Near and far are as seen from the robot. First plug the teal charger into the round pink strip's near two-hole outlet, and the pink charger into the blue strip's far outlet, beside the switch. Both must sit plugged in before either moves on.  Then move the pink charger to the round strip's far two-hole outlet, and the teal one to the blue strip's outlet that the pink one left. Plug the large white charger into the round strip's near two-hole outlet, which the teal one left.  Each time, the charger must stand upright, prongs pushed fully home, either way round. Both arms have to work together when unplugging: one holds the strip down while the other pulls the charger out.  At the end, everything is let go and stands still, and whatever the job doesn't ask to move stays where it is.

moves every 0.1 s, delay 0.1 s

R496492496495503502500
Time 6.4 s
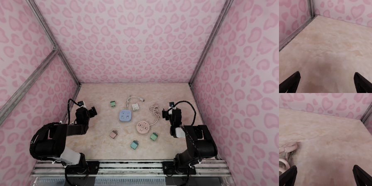C550 R558702381502540592599486503093 L394702381474544586594492533093

R492484492491506504500
R485476485485510507500
R479472479482513509500
R478488469477515509472
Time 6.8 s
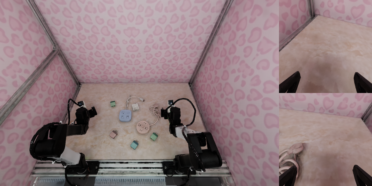C550 R553694379503545589599490502093 L394702381474544586594492533093

R479505459472517508472
R489516461475516506486
R490516461477516505500
R488510461480516505500
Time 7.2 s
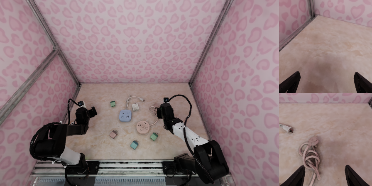C550 R543693370506565576600498493066 L394702381474544586594492533093

R483503464483515505500
R480502465484515505500
R482508463484516504500
R481512461483516504500
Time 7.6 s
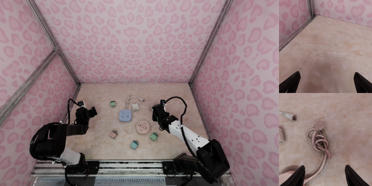C550 R534693362507575566599503486066 L394702381474544586594492533093

R491509471487514502500
R491507472488514502500
R487506471488514502500
R478507466487513503500
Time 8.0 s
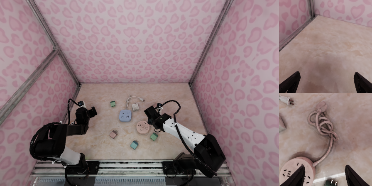C550 R526696352509585552597505475066 L394702381474544586594492533093

R485505474490511502500
R487506472489512502500
R484506470488512502500
R476507465486511503500
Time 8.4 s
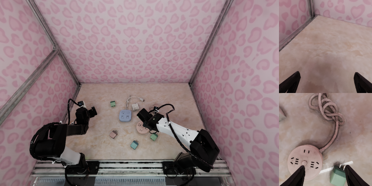C550 R518698345510590543594505467066 L394702381474544586594492533093

R483506472489509502500
R485506471488510502500
R484506469487511502500
R476507464485511503500
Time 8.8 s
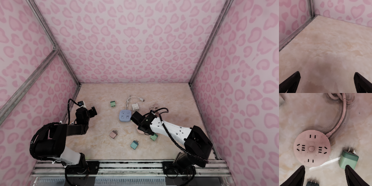C550 R510700338507594535592507462066 L394702381474544586594492533093

R483505471488509502500
R485505470488510501500
R483504469487511501500
R478504466486510502500
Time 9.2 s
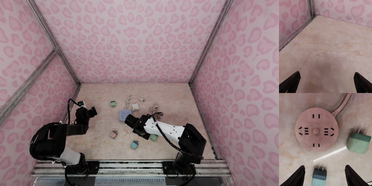C550 R501702330504597523589507454066 L394702381474544586594492533093

R484504471487509501500
R489502474488509500500
R492501477489508499500
R492500478490507499500
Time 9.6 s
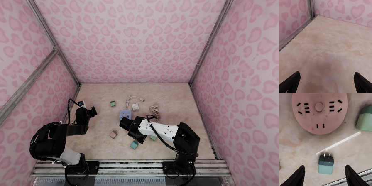C550 R493703323500599513585507448066 L394702381474544586594492533093

R498500482492505498500
R500500484493505497500
R501500486493504497500
R500500486494504497500
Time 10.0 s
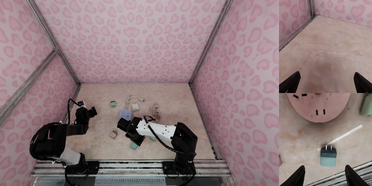C550 R490704320497600507583506445066 L394702381474544586594492533093

R500501486494504496500
R500500486494503496500
R500500487494503496500
R502500488494503496500
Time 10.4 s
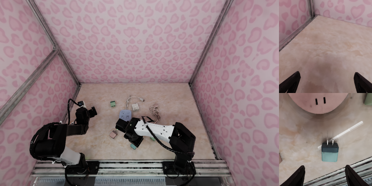C550 R487704318496600504582505443066 L394702381474544586594492533093

R505500490495503496500
R507500492496502496500
R508500493497501495500
R508500493498501495500
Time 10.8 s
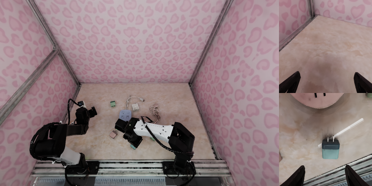C550 R486704317495600502581505442066 L394702381474544586594492533093

R508500494498501495500
R507500495498501495500
R506500497499501497500
R503500498
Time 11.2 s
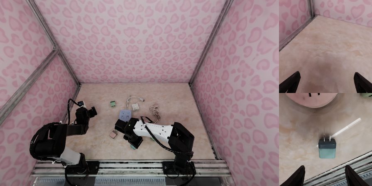C550 R488704315499600500581501441066 L394702381474544586594492533093

R502500499
hold
hold
hold
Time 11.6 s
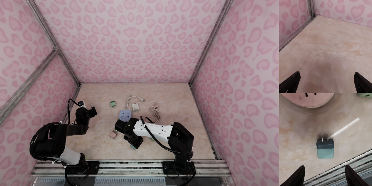C550 R488704315499600500581500441066 L394702381474544586594492533093

R500507500
R500515499500499500500
R500523499
R499527500
R497521501
R495519502
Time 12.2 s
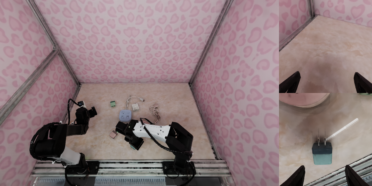C550 R490710314502600499581498441066 L394702381474544586594492533093

R495518502
R496519502501498502500
R497516501
R497514502
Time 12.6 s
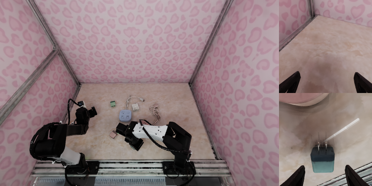C550 R489714314501600499581499441066 L394702381474544586594492533093

R496513502
R498514501
R499513501
R499513501
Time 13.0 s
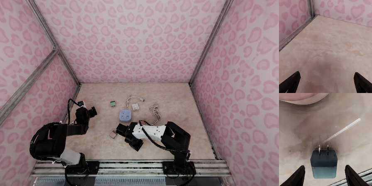C550 R489716314500600499581500441066 L394702381474544586594492533093

R498513501
R499511501
R499509501
R499506501
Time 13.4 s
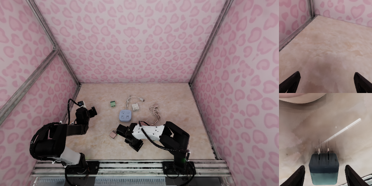C550 R489718315500600500581500441066 L394702381474544586594492533093

R499506501
R500506500
R500505500
R500505500
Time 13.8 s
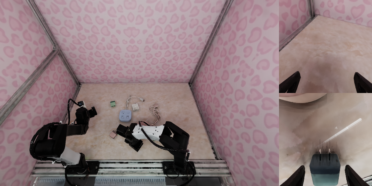C550 R488719315499600500581500441066 L394702381474544586594492533093

R500503500
hold
hold
hold
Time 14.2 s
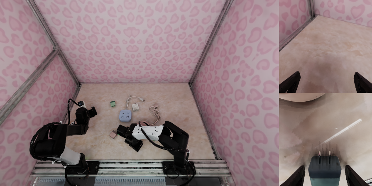C550 R488720315499600500582501442066 L394702381474544586594492533093

hold
R500499500500500499460
R500499500500500499460
R500498500500500499460
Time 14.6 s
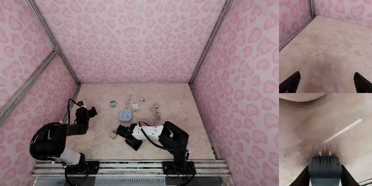C550 R488720315499600500582501442043 L394702381474544586594492533093

R500498500500500499462
R500491500500500499462
R500484500500500499462
R500485500500479500490
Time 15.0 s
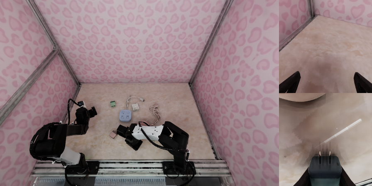C550 R489719314500600499582500442039 L394702381474544586594492533093

R499487501500457501490
R499489501500439501490
R498489501500430502490
R497489502500425502490
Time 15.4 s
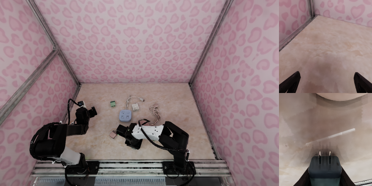C550 R489719314502600498599498485039 L394702381474544586594492533093

R496489502500423503490
R495489502500422503490
R495489503500421503490
R495489503500421503490
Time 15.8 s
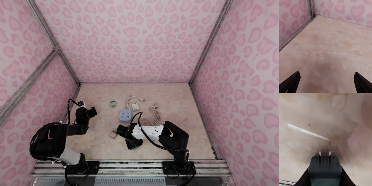C550 R490719313502600497583499556039 L394702381474544586594492533093

R494489503500420504490
R494490503500420504490
R493490504501420504490
R490491504501438504490
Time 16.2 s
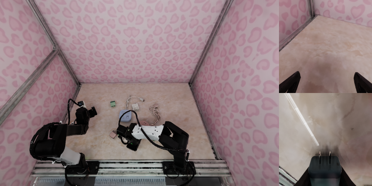C550 R490718313503600497531502595039 L394702381474544586594492533093

R488492505502456505490
R484493505502470506490
R482495505502478506490
R483499504501485506490
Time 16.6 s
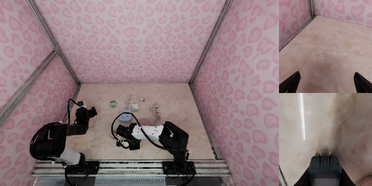C550 R489718314503600499484502599039 L394702381474544586594492533093

R486504504501491505490
R488506503501496504490
R490507502500498504490
R493504501500499503490
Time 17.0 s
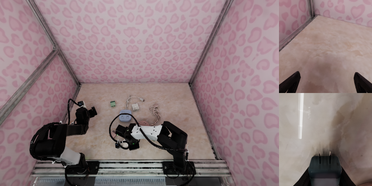C550 R487720315501600500477501597039 L394702381474544586594492533093

R494504501
R495504500
R495504500
R495504500500500502526
R495503500500500502526
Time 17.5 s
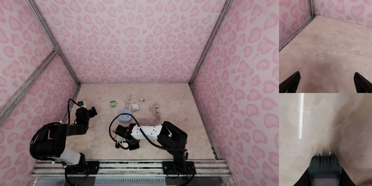C550 R487720315501600500476501597040 L394702381474544586594492533093

R495500500500500502524
R498495499
R498487498
R498480498
R498467498
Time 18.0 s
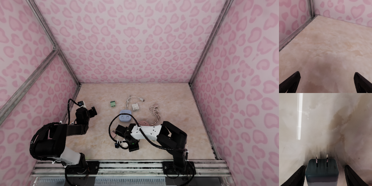C550 R486720315500600501476499597064 L394702381474544586594492533093

R497455499
R498456498498500507500
R501460497496500512500
R504468496494500517500
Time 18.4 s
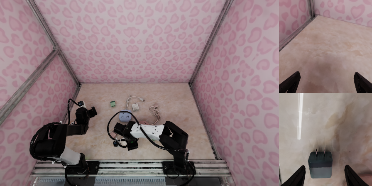C550 R484712316496600501475498597064 L394702381474544586594492533093

R505475496492500521500
R502480497492500524500
R496481498492499528500
R492483498493498530500
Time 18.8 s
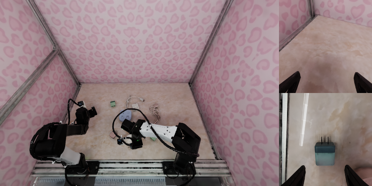C550 R490709315481598493477502597064 L394702381474544586594492533093

R490484499493498531500
R489485500494498532500
R488484500494497533500
R488484501495497533500
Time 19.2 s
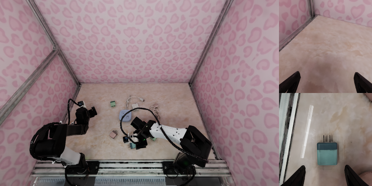C550 R492710315461591487478504598064 L394702381474544586594492533093

R487482501495497534500
R487481502496497534500
R488480502496497535500
R487477502498496531500
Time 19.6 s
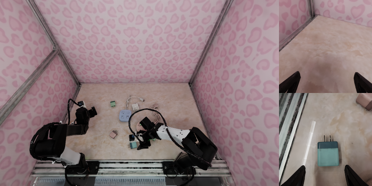C550 R493713315438576481479507598064 L394702381474544586594492533093

R487475502499496528500
R486474503500496525500
R490478502499497523500
R492481501500497517500
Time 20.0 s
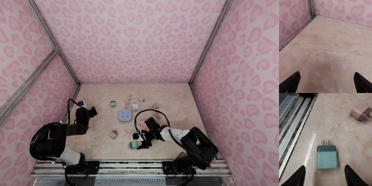C550 R492711315426564480478505597064 L394702381474544586594492533093

R493484500500497512500
R493484500500497509500
R495487500500498507500
R496488500499498506500
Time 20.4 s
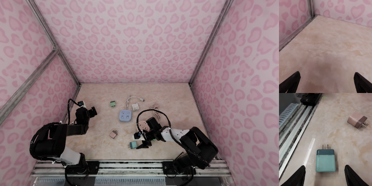C550 R491710315421557479476502597064 L394702381474544586594492533093

R497489500499499505500
R497491500499499504500
R498493501500499503500
R498494501
